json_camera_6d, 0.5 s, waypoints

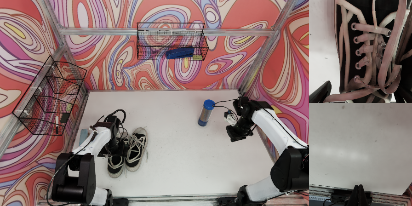R 385 180 820, -1 66 75, 98 -13 13, 0. L -201 267 849, -2 67 74, 100 2 1, 93. Camera 884, 0 -65 -76
{"right": {"position": [0.385, 0.180, 0.820], "rotation": [-0.184, -0.741, 0.646, 0.983, -0.132, 0.128], "gripper": 0.000}, "left": {"position": [-0.201, 0.267, 0.849], "rotation": [0.005, -0.745, 0.667, 1.000, 0.018, 0.013], "gripper": 0.093}}

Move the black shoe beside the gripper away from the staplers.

{"right": {"position": [0.386, 0.180, 0.820], "rotation": [-0.183, -0.737, 0.650, 0.983, -0.132, 0.127], "gripper": 0.000}, "left": {"position": [-0.199, 0.268, 0.856], "rotation": [0.022, -0.749, 0.662, 1.000, 0.030, 0.001], "gripper": 0.051}}
